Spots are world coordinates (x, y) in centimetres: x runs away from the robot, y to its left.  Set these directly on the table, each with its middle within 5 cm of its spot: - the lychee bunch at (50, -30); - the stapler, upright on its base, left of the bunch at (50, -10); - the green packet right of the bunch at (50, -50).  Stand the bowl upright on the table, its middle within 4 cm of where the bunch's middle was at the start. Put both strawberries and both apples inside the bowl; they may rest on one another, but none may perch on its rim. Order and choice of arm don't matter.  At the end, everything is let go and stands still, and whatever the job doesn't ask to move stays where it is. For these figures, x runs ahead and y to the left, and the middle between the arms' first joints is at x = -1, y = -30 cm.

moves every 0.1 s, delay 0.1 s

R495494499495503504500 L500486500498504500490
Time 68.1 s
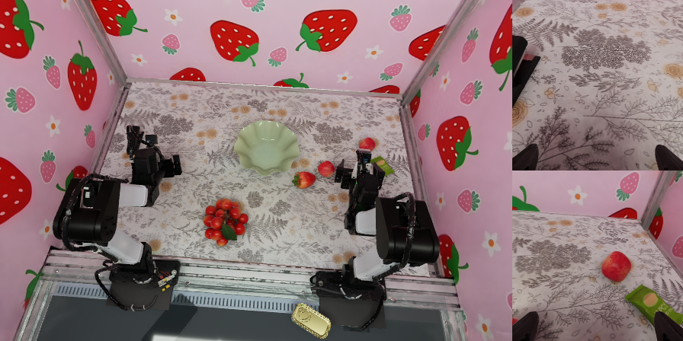C563 R586719370523529593597487480096 L421731382496556583600498506096

R490487498491506508500 L501471500497509500490
R471479494484512517500 L508445494495518501494
R459480490478517523500 L515423491495525501500
R447497480470522531500 L535437466492531502500
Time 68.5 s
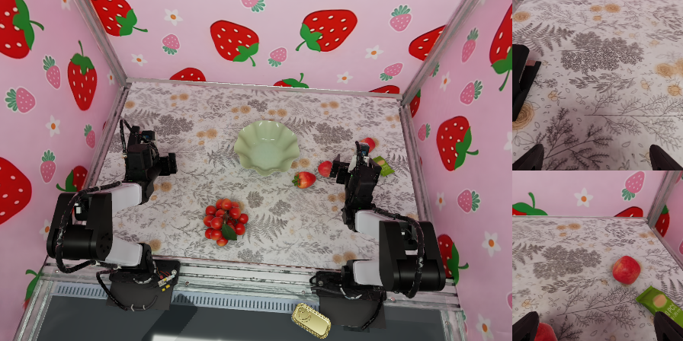C563 R575708373520536591598499479096 L421717382504557582600499496087

R447514469464526534500 L551466441486534503500
R447521461464528537500 L561498420480535504500
R447518459468529539500 L565506416479535505500
R449515460475530541500 L562502417483533506500
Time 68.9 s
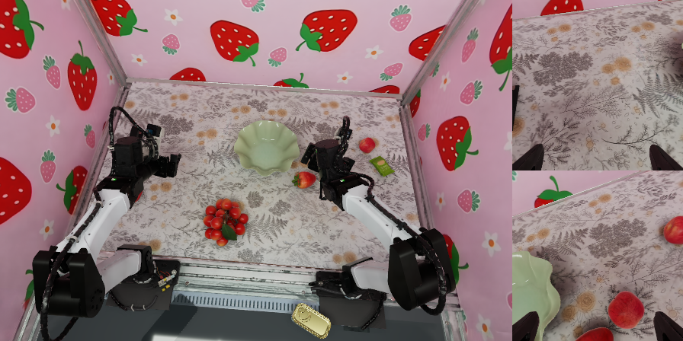C563 R551705369511566574589527462096 L437706365527565571593500464087

R447510464480530542500 L559497419486531507500
R445513469487528544500 L555493421488530507500
R444514475493527546500 L550489425490527508500
R451522482499526544500 L544489431491523509500
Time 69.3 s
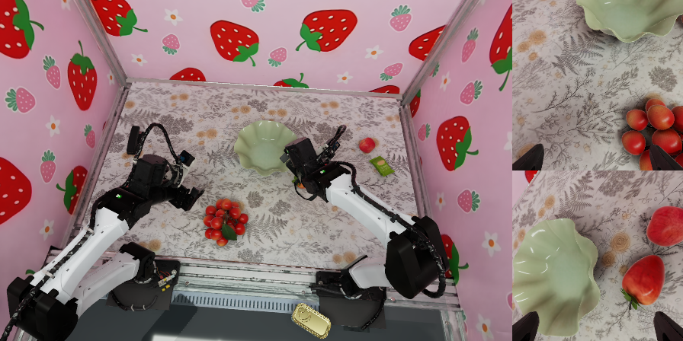C563 R532708360496577563560552439096 L459706338547575548572500430087

R457530488504524542500 L540489436493519509500
R470528495506520533500 L527490454495512508500
R477519503508516527500 L516491470497505506500
R484502509508511519500 L504492490499498503500
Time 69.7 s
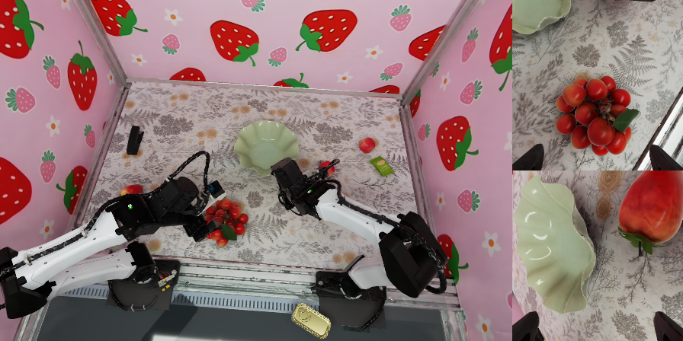C563 R522720354485574565528567431096 L472704319550582529551499414087

R490495510507508512500 L499492499500496501500
R495492508506505506500 L498491503501496500500
R499496504504503502500 L500490503501497499500
R501499502502503500500 L500489503
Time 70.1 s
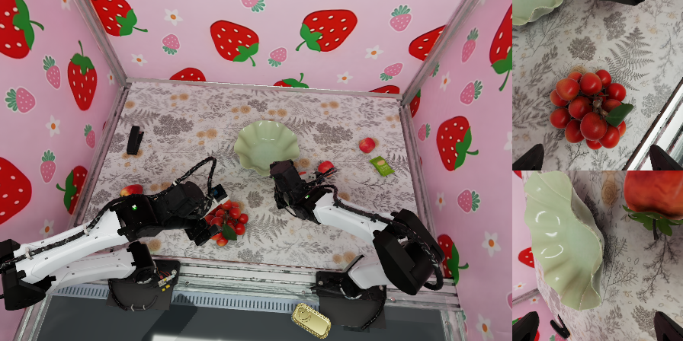C563 R519718356480569569518572433096 L471705318547583529553499415087

R503501501502502499500 L501489503
R504502501 L501491502
R503502501 L500496501
R502501501
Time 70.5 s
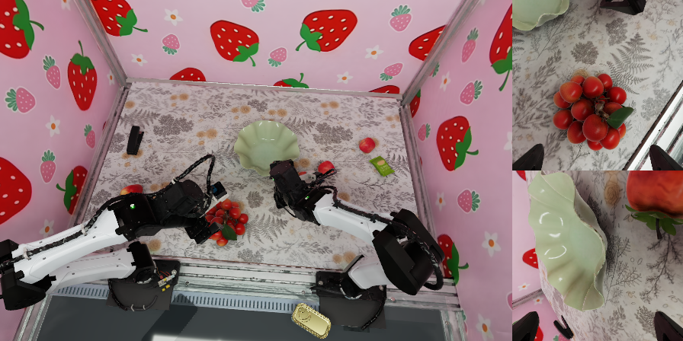C563 R519718356481568571516573434096 L472702319548582531555500416087

hold
hold
hold
hold
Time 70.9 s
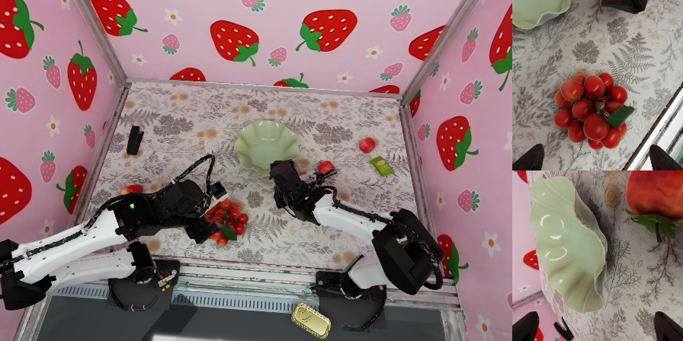C563 R520718357482567571516574434096 L471702319547582531555500416087

R499506508499500499493 L506508503501501500493
R498511517499500499493 L512516506501501500493
R496516524500500499485 L518526510501501500485
R492513531501499502485 L520534512500501500485
R487506531503498504485 L519535512500501500485
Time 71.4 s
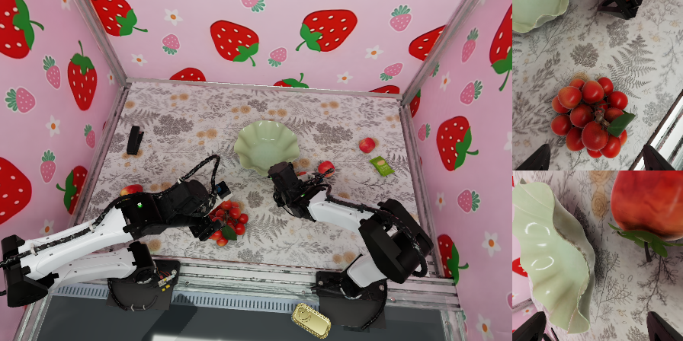C563 R521726360486571569519570432081 L474706320547583531555500416072

R485503530504498505485 L519529512501501498485
R485501526504497505485 L517523511502501497485
R486500523503497505485 L515521509502502497485
R489496518503498505485 L510515506502502498485
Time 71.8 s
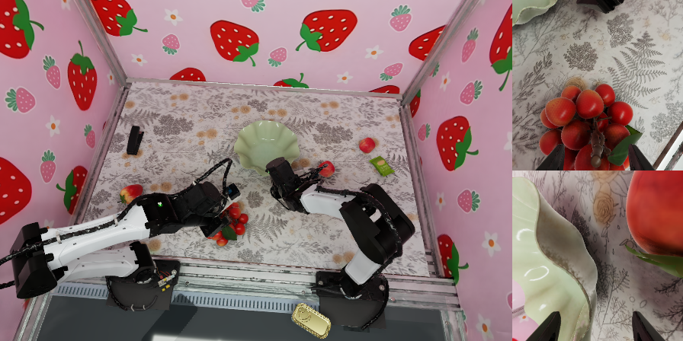C563 R519732367486570570519571432055 L480715323547583531555500416048

R490492513502498504485 L506511503501502498485
R491490509502498504485 L502508501501502499485
R492490507502498504485 L500509500500501500485
R493492506501498503485 L498511499500501501485
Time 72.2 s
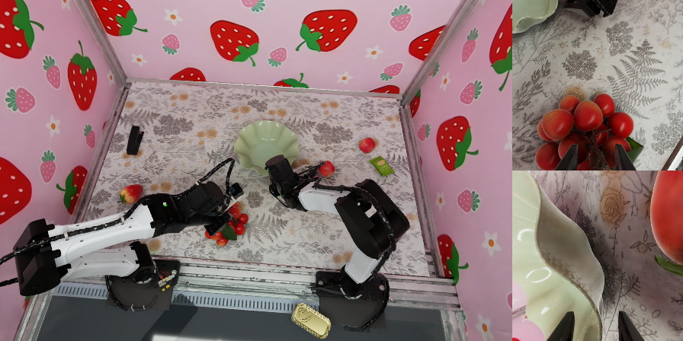C563 R518732369485569571518572433032 L482715324549581532554500416025

R494493505501498503485 L498511499499501501485
R495494505501499503485 L498509499499501501488
R497496503500499502487 L499505500500501500490
R498498501500499501490 L499503501500501500492
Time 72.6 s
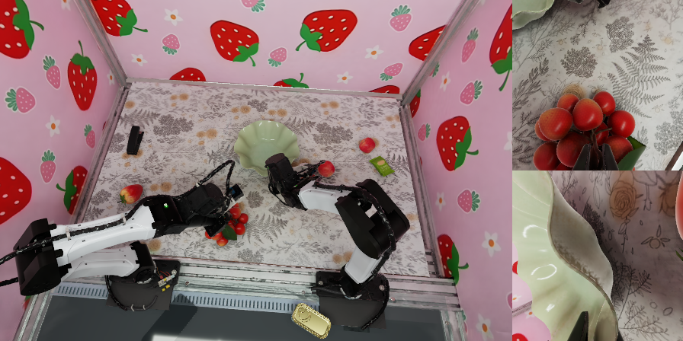C563 R517730370482568571517573434009 L482716324549581532554501416008

R499498501500500500493 L498504500499500501493
R500500500500500500494 L496490500499500501494
R500500500500500500495 L495477501499500501495
R500487499500500500495 L483468520499500501495
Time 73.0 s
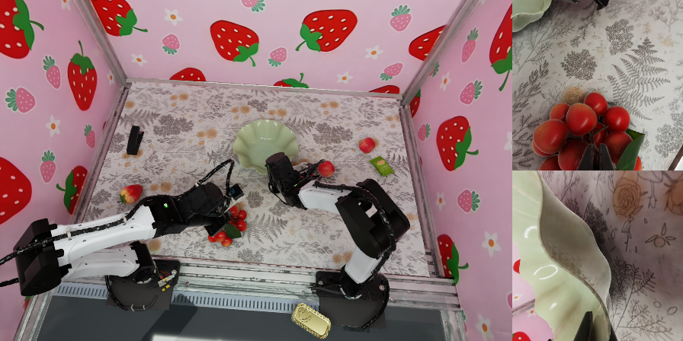C563 R516730370482568571517573434008 L481717324548582531554501416006

R501474499 L473462538
R505452490500494500492 L463468555501500499495
R509432482501489501492 L462478557501504499495
R521432464502480501492 L469487560500508499495
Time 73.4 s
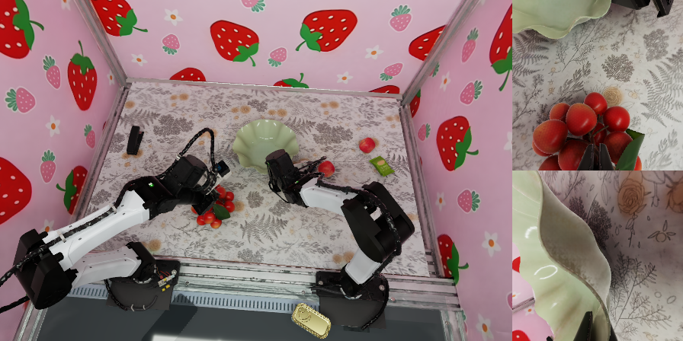C563 R517721368479570569520572433008 L468709343544583535562501422005

R530445449502473500492 L477489563500511499495
R532483430499468498492 L493485570502511497495
R528516416496465496492 L505482575504511496495
R503533411494464496492 L522482576505509495495
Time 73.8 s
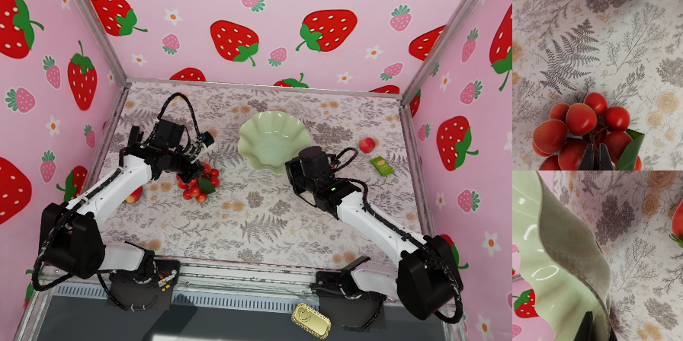C563 R527705356463564567530577443008 L460711363542585532561499421005

R482532411496463497492 L532483575504507495495
R455523424498463499492 L547483569504505496495
R441519434499464501492 L558483563503503496495
R431517453500469501492 L570484549502502497495
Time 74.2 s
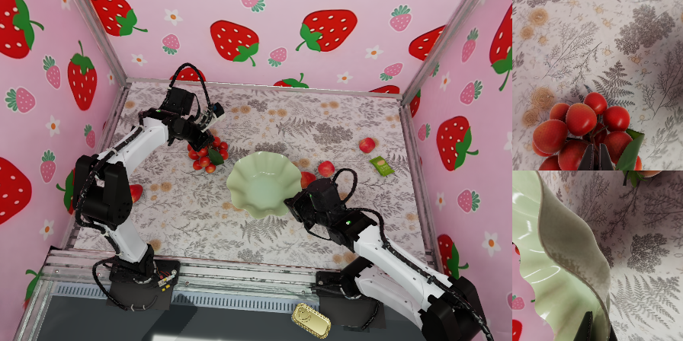C563 R522714330445569547553572455008 L468710389545583532558500418005

R427515466501472502492 L577487539
R439520482503481505492 L578490532499497499495
R451519494505487508492 L576492530498496499495
R467510503506494511492 L557507521497495500495
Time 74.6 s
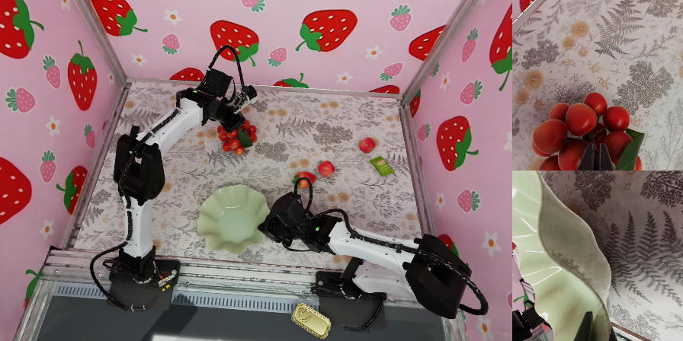C563 R502727316438575523569566470008 L497708405548581533554502416005

R480510503505497510492 L539522513497495500495
R491506500504498507492 L515528502496495501495
R495503498503498505492 L507522501498496501495
R498501497502498503492 L504508503501496499495
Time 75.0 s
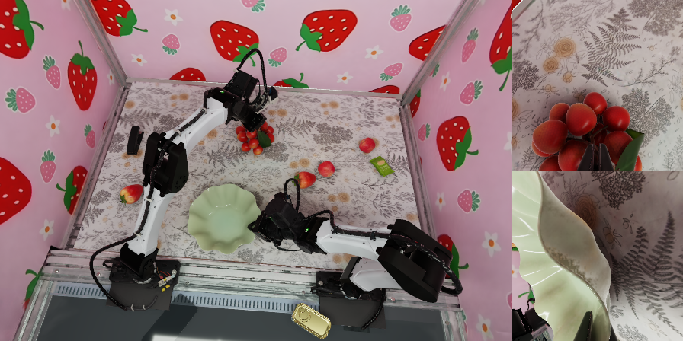C563 R497729318433570525565571474008 L506716407547583530555499416005

R498500496501498502492 L504501503502497499495
R498500496 L503500502
R498500497 L502498501
R499500497
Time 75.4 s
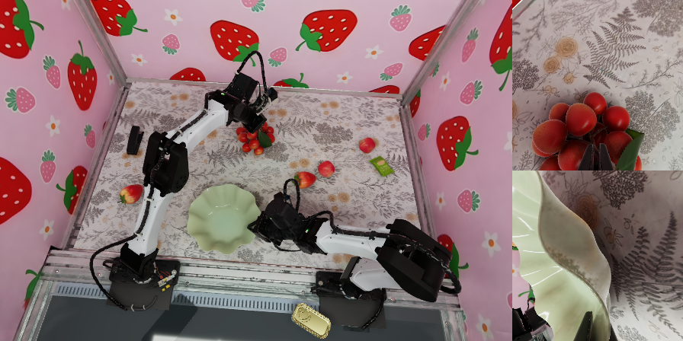C563 R497730318433569525565572475008 L507717408547582532556500417005

R499499498
R499499498
R499499499
hold
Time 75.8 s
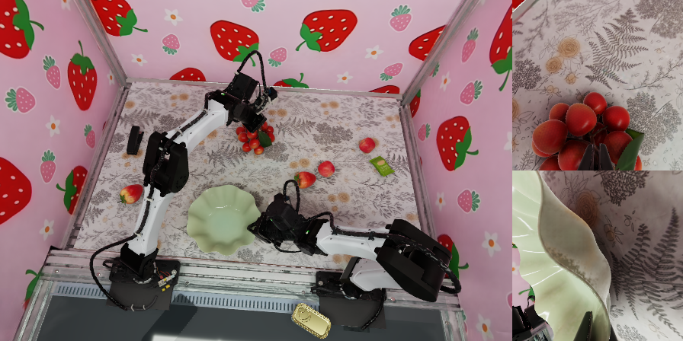C563 R497730317432569525564573475008 L507717408547582533557500418005

hold
hold
hold
hold
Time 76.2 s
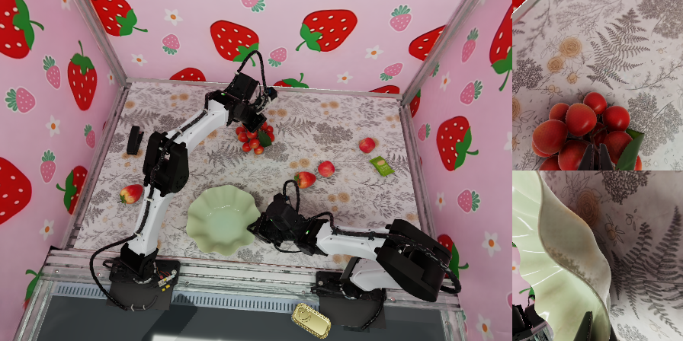C563 R497730317431569525564573476008 L507717409546582533558500419005

hold
R500499500500501500540 L501499499499501500540
R500499500500501501540 L500499499499501500540
R500500500500501500540 L501499499500501499540
R502502499499501499540 L502498500500501499540
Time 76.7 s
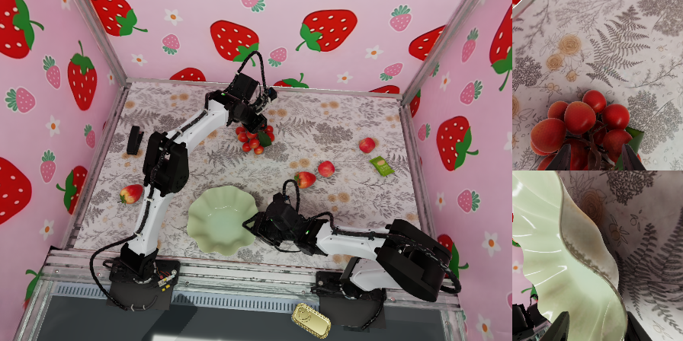C563 R496729318430567525563574476052 L506718408545583532558500419049

R503503499499501499540 L502497501501501499540
R503503498499501499524 L502497501501500499528
R503503498499500499506 L502497501500500499511
R502502499 L502497501
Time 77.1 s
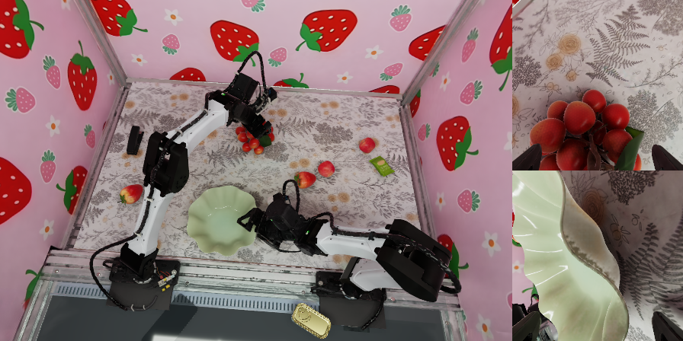C563 R496729317430567525563574476094 L506718408545583532558500419094

R502501500 L502498501
R502501500
R502501500
R511493497
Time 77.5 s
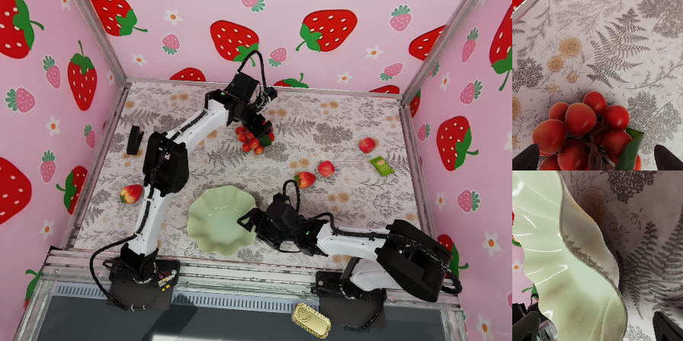C563 R496729317430567525563574476094 L506717408546583533558500419094

R521484493
R542479500499497495500 L495492495
R560481508498494490500 L489483491
R574497519497489483500 L484462481500502501500
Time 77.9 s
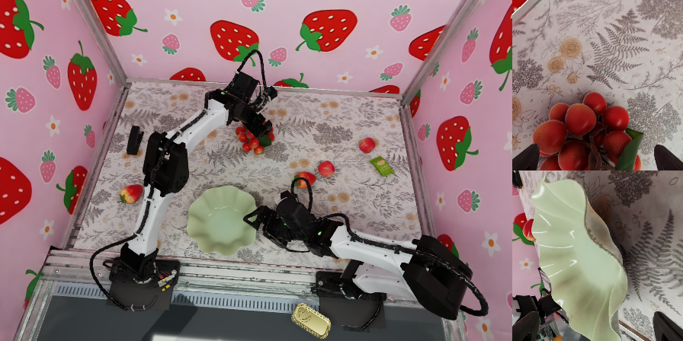C563 R504722319430566527561576476094 L506717408546583533558500419094

R575505521496483480500 L480441472500503501500
R573509521495477479500 L488434454501507503500
R570510518495473480500 L497438441502510505500
R568508518497470481500 L509471431501511507500
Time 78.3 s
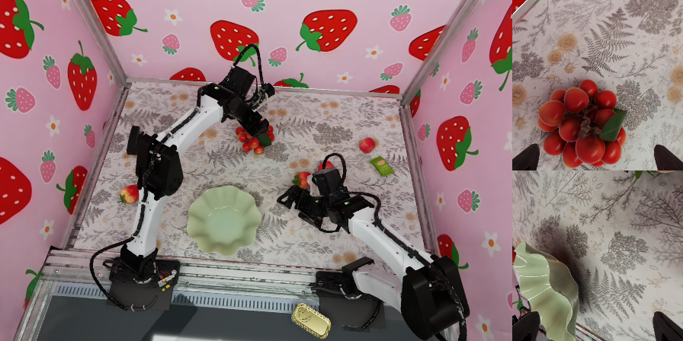C563 R533721334445580523577559476094 L504702399546583531555500417094

R567505519498470483500 L516508423500512510500
R568504521500471483500 L523537429499511512500
R569504524500472483500 L530542444501509511500
R571506525501474482500 L542534460505507508500
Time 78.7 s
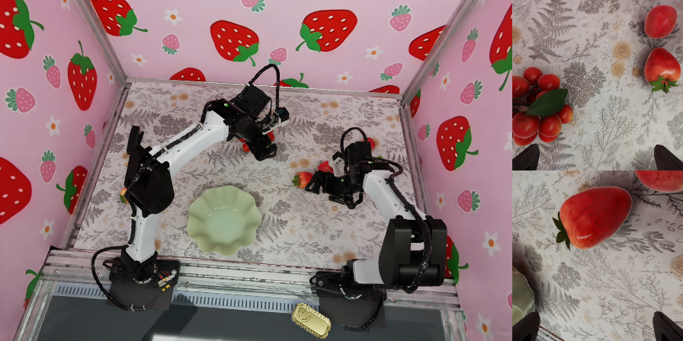C563 R554722345455588516588547490094 L511706375542589520542501409094

R573507527501475482500 L549529468506505507500
R574507527501476482500 L549534474505504507500
R574507529501477482500 L547537479504503508500
R574508530501478482500 L534526489504501506500
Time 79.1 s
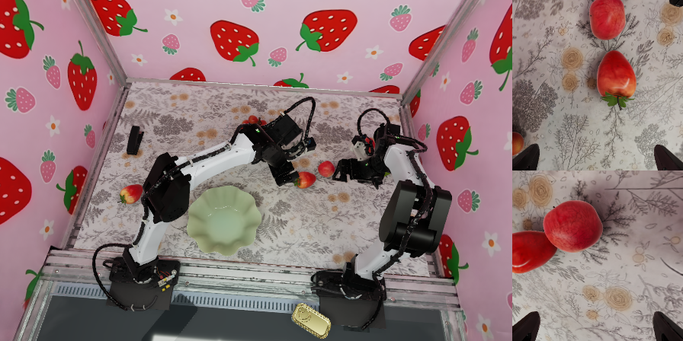C563 R578723358469594514595530509094 L528716361538591517531505405094

R574508530502479483500 L523514496505499504500
R570509528502481484500 L508504502504498503500
R566509527502482485500 L499501505503497503500
R550508519500485489500 L494503506502497503500
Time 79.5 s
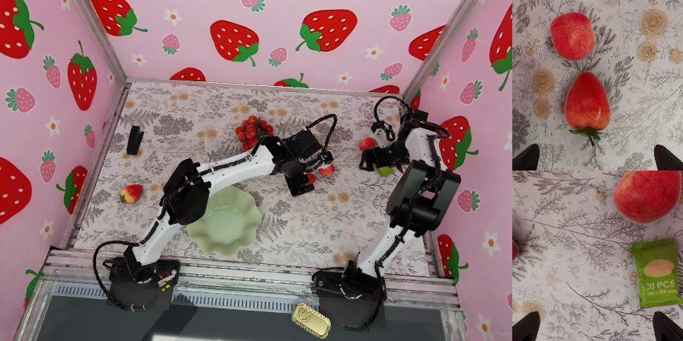C563 R602724372485597519596510525094 L538721356537591518527508404094

R536508513499487492500 L493505505501497503500
R518508503497491496500 L492506505501497503500
R507508498496494499500 L492506505501498504500
R502508496495497501500 L494506503501498503500
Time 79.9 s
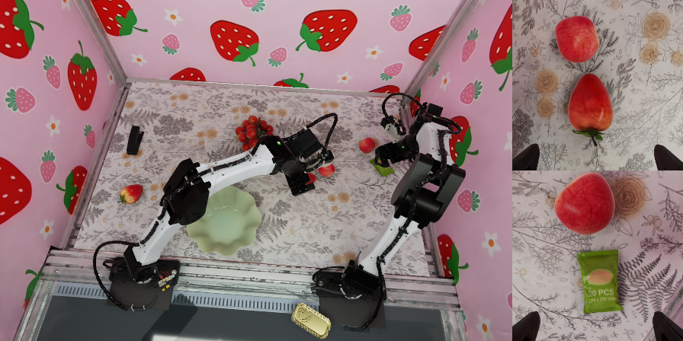C563 R614724377492597521593500536094 L538720357537591519528509404094

R501508496495498501500 L495506502500499503500
R501508495495499502500 L496504501
R500508494495499502500 L497504500
R499507495496500502500 L498502500
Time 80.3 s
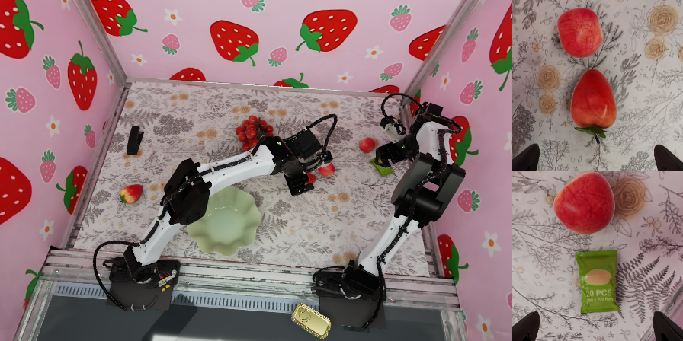C563 R614725377492598519593501538094 L537721357535592520529510405094

R500504496
R500501498
hold
hold
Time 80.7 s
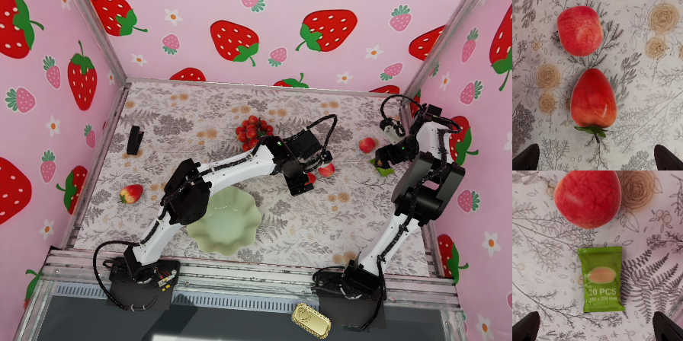C563 R614726376490598517593502538094 L537721357534592520529510405094

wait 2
R500512502500497500495 L503509504499496499495
R500523505500495500495 L507518508498493498495
R500532507500495500492 L512527511497492498492
R498536507501496500492 L516531513498492497492
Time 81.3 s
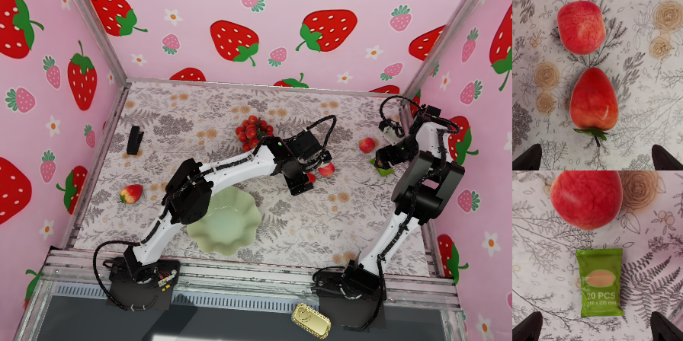C563 R614730377490598516592503540088 L537726358532593519532508406088

R496533505501497500492 L518524513499494496492
R495529506502498500492 L520514513502496494492
R497519506502499500492 L521504512503498493492
R497512505502499500492 L521501512504499493492
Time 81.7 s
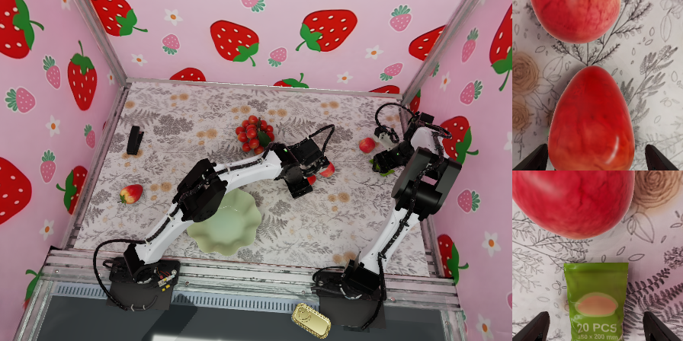C563 R615738378490598515591503541077 L538738360529594517536506407078

R496506503501499500492 L518497510503499494492
R495504501501499500492 L514494508503499495492
R494504500500499500492 L511490506503500495492
R494504500500499500492 L511488506503500495492
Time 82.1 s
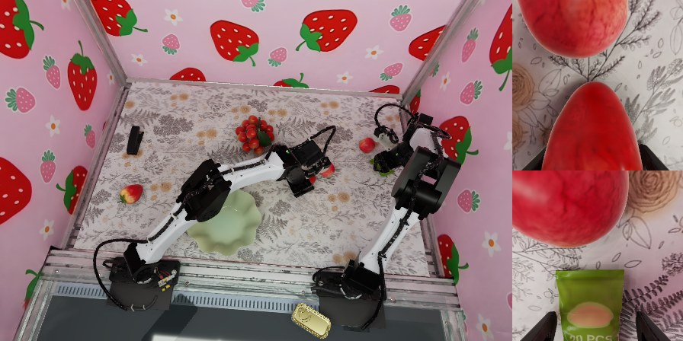C563 R615739379490598517591502541064 L541740361530593518537506407066

R495504499500499501492 L510488505503500495492
R497502500500499501492 L510489505502500496492
R499501500500500500492 L509489504502500496492
R499500500501500500492 L507491503502500497492
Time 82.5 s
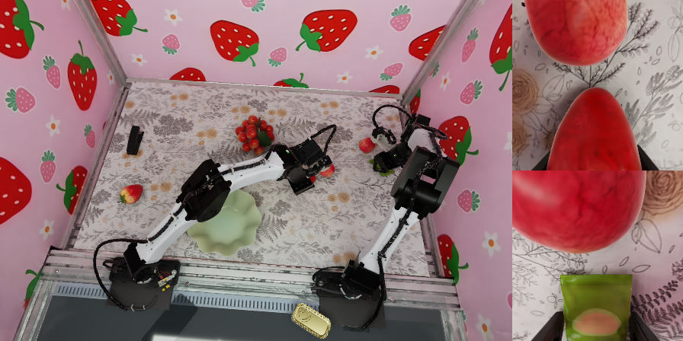C563 R614740379490598516591502542052 L543738362533592520537507407055

R499500500501500500492 L499484502500500499492
R499499500500500500492 L495473501500500500492
R498486499500500500492 L486448498500502501495
R497474498500500500495 L476428494501504502506
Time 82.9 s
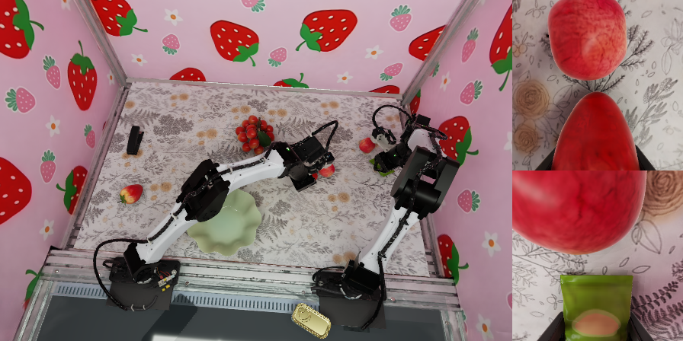C563 R614740379490598516591502542048 L543734363534592521538507408053

R480462486500500500506 L453426481502507502500
R464450476 L435426470504509502500
R447449464 L420443460504510502500
R438456458 L420461459505511501500
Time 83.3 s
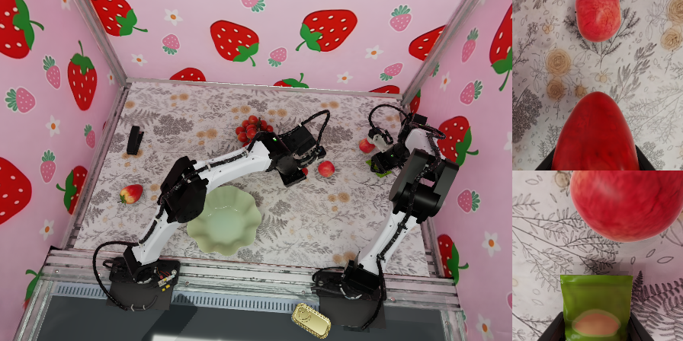C563 R604732372489598515590503544048 L526715356532593520533509406053

R434467461 L421480460505512501500
R432473468501503499500 L423489461504512502500
R431471488501504499500 L425489462505512501500
R431468502501505499500 L426487461505513500500
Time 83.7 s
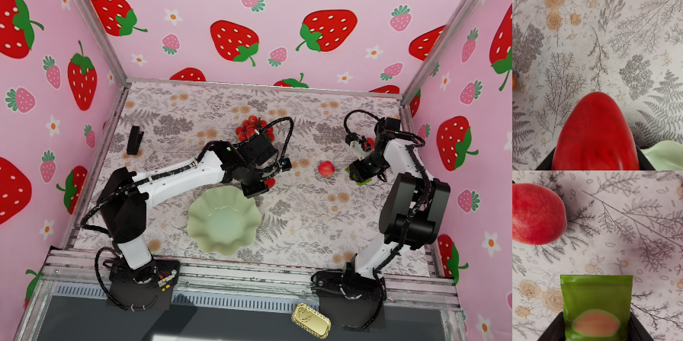C563 R579724361488598515587503548048 L499711344530593521525513404053

R438466525501507499500 L425495459505514500500
R446463542502508499500 L424505458504514501500
R464466562502509499500 L438534463502514503500
R477475568499508499500 L452558469501513504500
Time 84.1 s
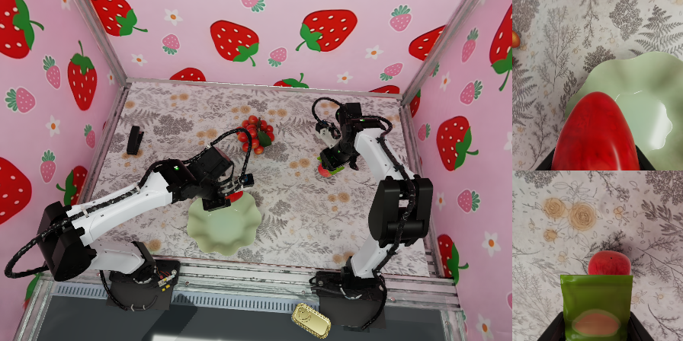C563 R559715371488598517587502550048 L477709335533591524518519404053

R489495569497507499500 L475568480499511503500
R494511566497506498500 L492563490500509500500
R497536551496504498500 L505542499502506496500
R498553540496503498500 L509531502503505495500
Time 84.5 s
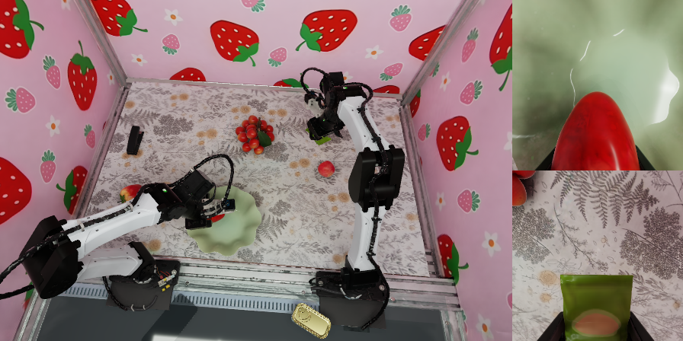C563 R553717399489598518589502546048 L466731328528594520509518402053

R499558524497502499500 L508517502503504495500
R499553520 L506509500502503496500
R500535517505502499500 L503504497500503497500
R500523514506502500500 L500505495499503499500
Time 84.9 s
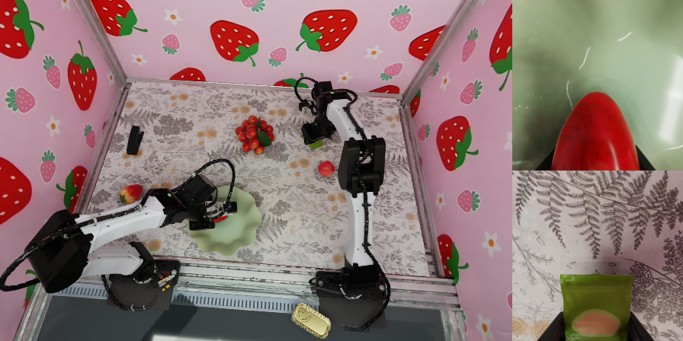C563 R552737402490599511589504545048 L468733330532592523509522403053

R501511512506502500500 L498506492498503500500
R501504511505501499500 L498507492498503500500
R501500509503501499500 L497506492498502500500
R501498508503501499500 L498504495
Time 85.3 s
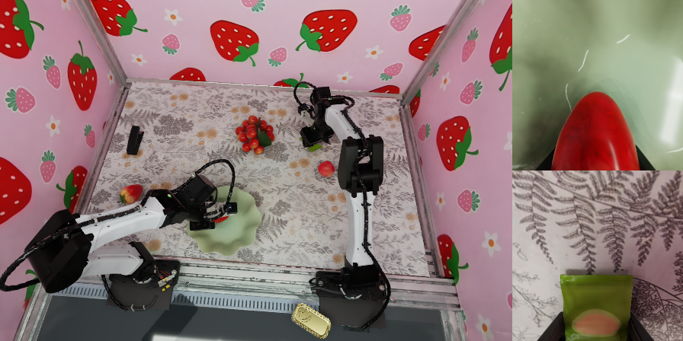C563 R552740403490598514589503545048 L468735329532592522508520402053

R501498506 L500500498
R501498506
R501498505
R501498504
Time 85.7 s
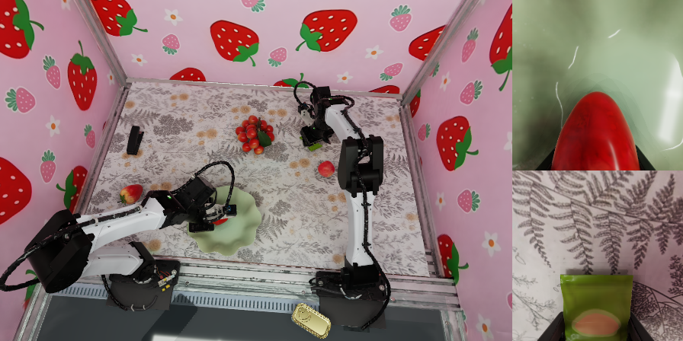C563 R553740404490598515589502545048 L468735328533592521507520402053

R500499503
R500498503
R500498502
R500498502
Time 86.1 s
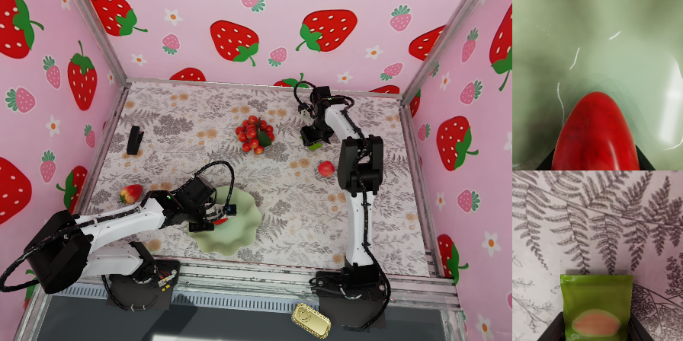C563 R553740405491598516590501544048 L468735328533592521507520402053

hold
hold
hold
hold
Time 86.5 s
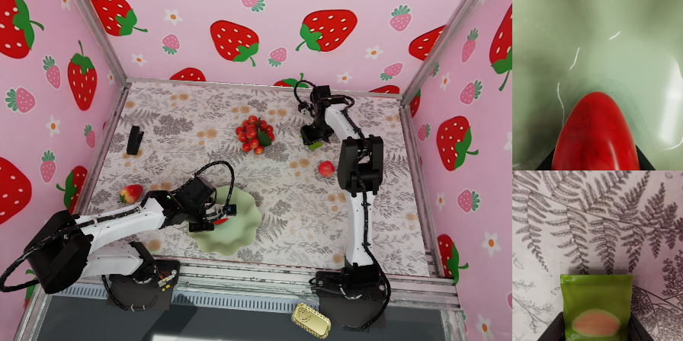C563 R553740405491598516590501544048 L468735328533592521507520402053

hold
R500500499499500500540 L500500500500500500540
R500500499499500500540 L500500500500500500540
R500501499499500500530 L500500500500500500526
R500502497499500500508
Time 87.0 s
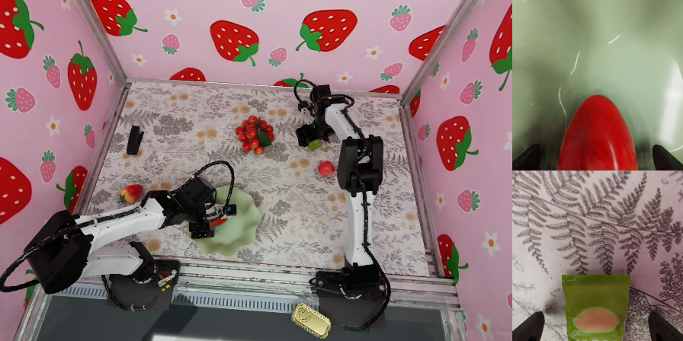C563 R553739406491598517590501544090 L468735328533592521507520402093

R500502496
R500502496
R500502496
R500502497
R502489494 L495488497
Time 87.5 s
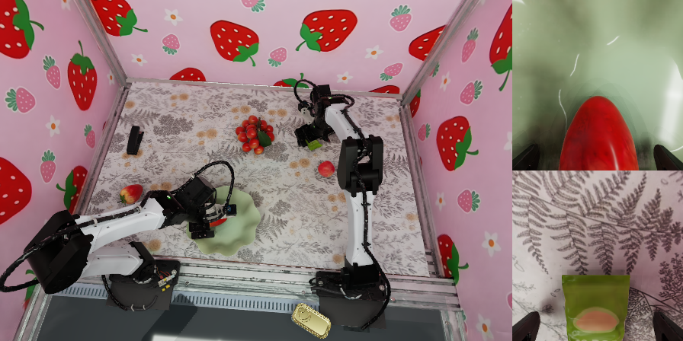C563 R553740405491598517590501544094 L468735328533592521507520402093

R503475492 L491476494
R516454490499500499500 L483452493499496502500
R528432490500499498500 L479433494498492504500
R551425492503498497500 L465429501495483508500
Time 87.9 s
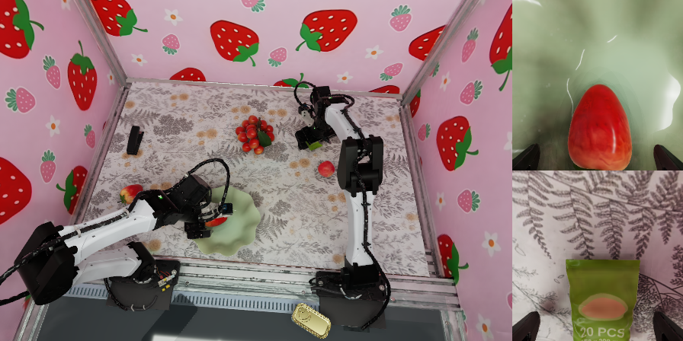C563 R554738402491599511590503544094 L466726327535591523509521403093

R573429491504497495500 L449438504492475512500
R588445484502496493500 L425471508488470516500
R590460483500494492500 L413496508486469516500
R582474483499492492500 L407516509486472515500
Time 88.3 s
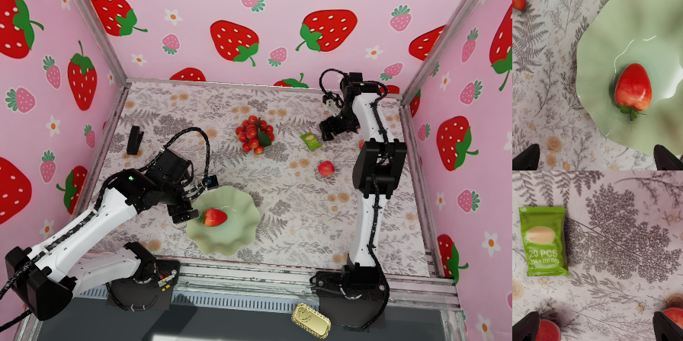C563 R576723400495599512590500543094 L452706334524593528533520408093

R574481485500491492500 L413521510488477513500
R554490489501492493500 L419525513488482510500
R538497493501492494500 L423529514488484509500
R520497497501494496500 L428528515489486507500
